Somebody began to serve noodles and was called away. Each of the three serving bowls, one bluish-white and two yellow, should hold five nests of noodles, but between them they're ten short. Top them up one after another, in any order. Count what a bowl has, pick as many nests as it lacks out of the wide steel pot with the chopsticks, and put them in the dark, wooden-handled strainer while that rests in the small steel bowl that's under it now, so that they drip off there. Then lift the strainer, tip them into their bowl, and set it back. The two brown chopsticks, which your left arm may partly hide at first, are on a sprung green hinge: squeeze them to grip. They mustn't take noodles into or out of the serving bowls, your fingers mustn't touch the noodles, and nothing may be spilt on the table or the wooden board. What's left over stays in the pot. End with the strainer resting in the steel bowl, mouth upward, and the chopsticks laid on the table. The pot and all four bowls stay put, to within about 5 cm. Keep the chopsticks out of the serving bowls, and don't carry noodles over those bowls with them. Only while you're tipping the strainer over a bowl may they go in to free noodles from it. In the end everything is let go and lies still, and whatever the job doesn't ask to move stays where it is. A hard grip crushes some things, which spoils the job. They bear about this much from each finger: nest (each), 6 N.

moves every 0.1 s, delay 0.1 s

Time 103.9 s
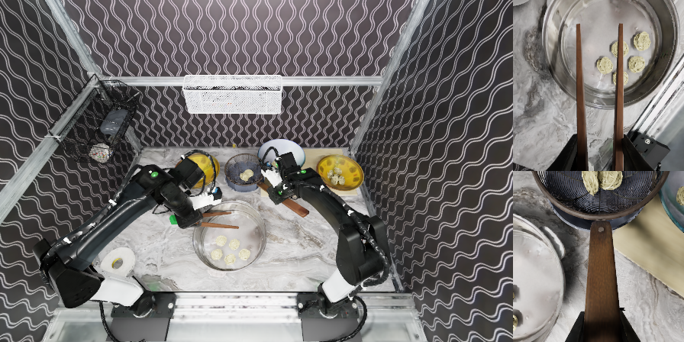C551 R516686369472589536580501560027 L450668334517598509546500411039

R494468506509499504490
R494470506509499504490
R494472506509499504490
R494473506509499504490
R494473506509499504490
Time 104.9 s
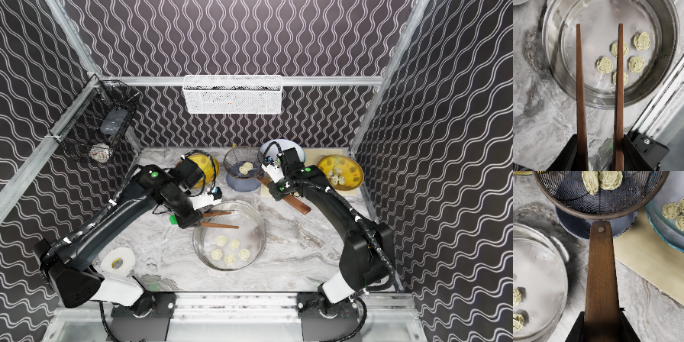C551 R515678370469586542580500560027 L450668334517598509546500411039

R498502502
R498503501
R499503500
R499503500
R499503500
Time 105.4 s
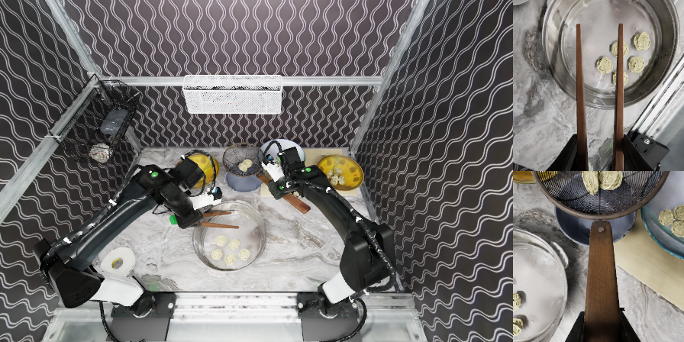C551 R515677371469584544580499560027 L450668334517598509546500411039

R499503499
R499503499
R499503499
R499503499
R499503499
R499503499
R500503499
R500503500
R500503500
R500502500
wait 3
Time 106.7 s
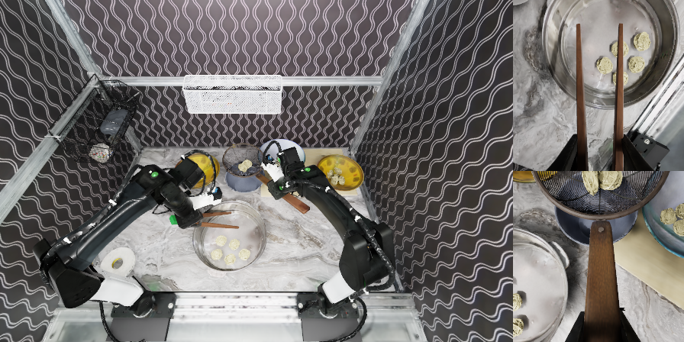C551 R515677371468585543580500560027 L450668334517598509546500411039

R505497501500500498490 L500501501501503500500
R509494503500499496490 L500501501501505501500
R521486509501499492490 L501502502502511503500
R532480513502499488490 L502502503503517504500
R532484511501500489490 L502502504502515504500
R538488512502500486490 L503502505503516505500
R541494511501499484490 L503501505503517505500
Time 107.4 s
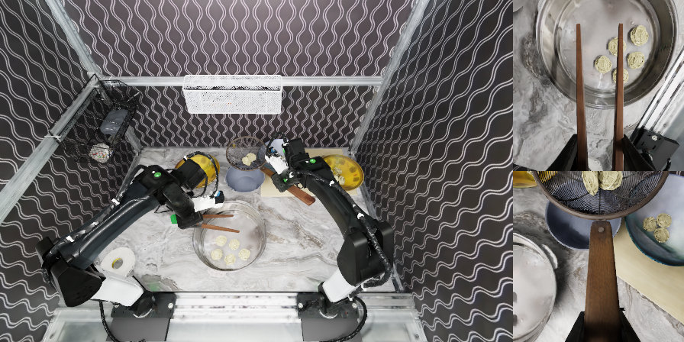C551 R520671376473585546579493560027 L451670334515599508536502407039

R544495513501499482490 L504499505504519505500
R547496517502499482490 L505498506504519505500
R548496520504499482490 L505498507505520505500
R548497521505499482490 L505498506504520506500
R548498522506499481490 L506498506504520506500
